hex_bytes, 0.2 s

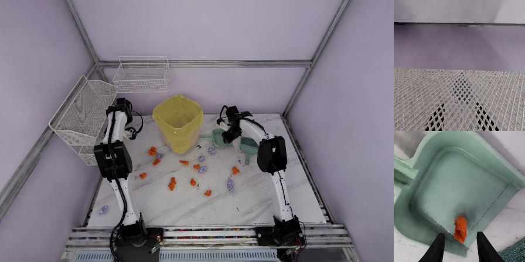R 188 863 630, -15 97 18, 76 0 64, 38. L -460 730 570, -72 69 3, -2 2 -100, 34. Camera 904, 0 78 63, 100 0 0

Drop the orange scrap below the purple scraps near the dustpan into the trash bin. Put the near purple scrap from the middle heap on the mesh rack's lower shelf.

80780084C80080080096E800800800800800800A0A
